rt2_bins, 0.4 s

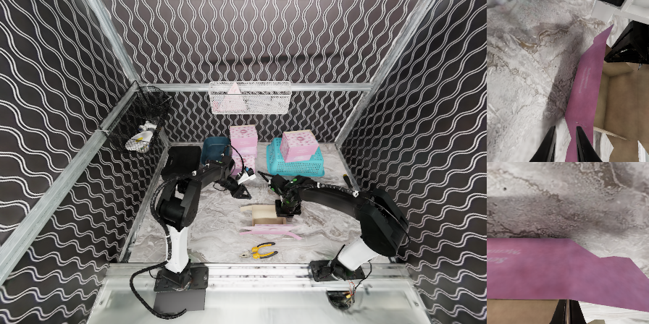R 217 -131 55, -3 -1 -100, -7 -100 2, 2. L 310 30 80, -26 -73 -63, -81 -20 56, 21. Camera -60 72 799, 63 -3 -78, -5 -100 0

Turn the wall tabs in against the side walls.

0 128 128 128 128 128 128 255 122 148 113 123 135 183 243
